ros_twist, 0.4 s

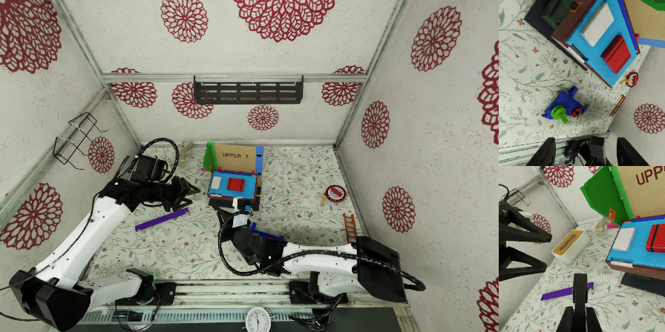R 200 29 232, 80 58 -16, 43 -73 -53, 8. L 259 134 251, 34 -59 -73, 43 -59 68, 48. Camera -130 -64 879, 64 0 -77, -1 -100 0

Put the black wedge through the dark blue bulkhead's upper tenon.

right_twist: {linear: {x: 0.020, y: 0.041, z: -0.019}, angular: {x: -0.54, y: -0.43, z: 0.00}}
right_gripper: {position: 0.000}
left_twist: {linear: {x: 0.014, y: 0.015, z: -0.003}, angular: {x: 0.14, y: 0.09, z: -0.07}}
left_gripper: {position: 0.049}
